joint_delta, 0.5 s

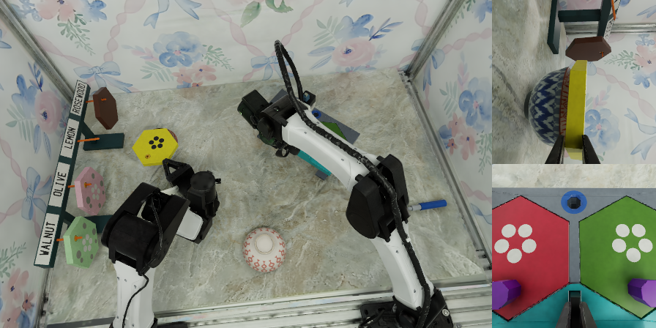R joints 35 136 127 -72 36 75, 461 -108 120, 42 -43 -80, -70 -72 2, 8. L joints -27 125 44 69 -65 -100, 433 247 76, 79 61 -10, 9 5 99, 16. Camera 3 52 853, 47 -2 -88, -9 -100 -2

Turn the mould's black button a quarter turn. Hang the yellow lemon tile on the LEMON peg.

R500504506499499499514 L501517502515504502484
